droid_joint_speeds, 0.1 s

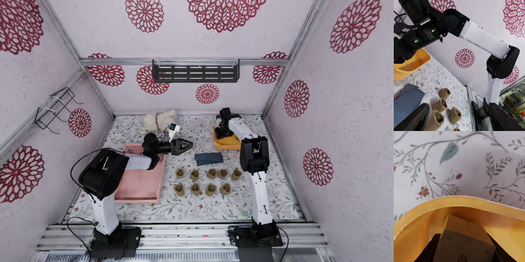R joints 9 142 122 -53 -2 -5, 543 -208 32, 30 8 -95, 25 -97 0, 48. L joints -23 116 56 67 63 -53, 362 -11 194, 6 -100 5, -69 0 72, 72. Camera -52 -41 799, 64 -1 -77, -1 -100 0

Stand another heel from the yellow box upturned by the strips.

[-0.01, -0.20, -0.16, -0.12, -0.46, 0.21, 0.66, 0.00, 0.00, 0.00, 0.00, 0.00, 0.00, 0.18]
